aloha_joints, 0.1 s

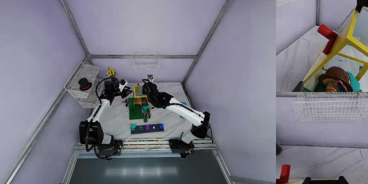R joints 55 94 98 -29 48 19, 362 -8 378, 95 6 -30, 7 -100 0, 30. L joints -4 81 66 -11 56 19, 369 136 301, 43 -87 -24, -89 -46 6, 39. Camera -126 80 892, 62 -2 -78, -2 -100 1
[-0.077, 1.412, 1.143, -0.189, 0.981, 0.332, 0.41, 0.954, 1.638, 1.708, -0.504, 0.841, 0.340, 0.32]

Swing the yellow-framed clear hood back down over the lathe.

[-0.131, 1.284, 1.119, -0.415, 0.804, 0.375, 0.42, 1.053, 1.541, 1.551, -0.576, 0.910, 0.468, 0.21]
